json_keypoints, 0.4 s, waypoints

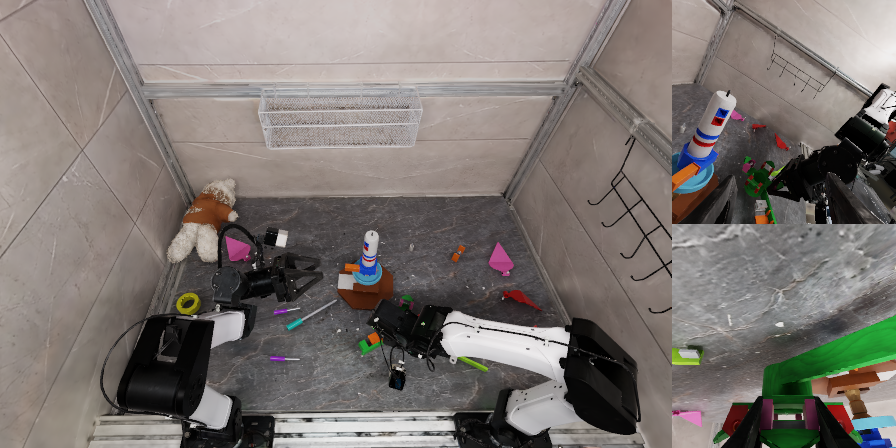R 206 -102 79, 45 -4 -89, 28 96 9, 34. L 277 108 260, 17 -98 13, -84 -8 53, 64. Camera -122 67 897, 64 -1 -77, -1 -100 0
{"right": {"points": [151.7, -96.7, 186.4, 198.4, -127.7, 76.9, 213.2, -76.2, 81.9]}, "left": {"points": [257.2, 225.7, 245.2, 241.9, 105.2, 282.7, 313.0, 111.7, 238.0]}}

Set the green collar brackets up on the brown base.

{"right": {"points": [149.1, -98.1, 165.7, 203.6, -127.4, 61.8, 211.2, -98.8, 62.0]}, "left": {"points": [257.2, 225.7, 245.2, 241.7, 105.2, 282.9, 313.2, 111.7, 237.9]}}
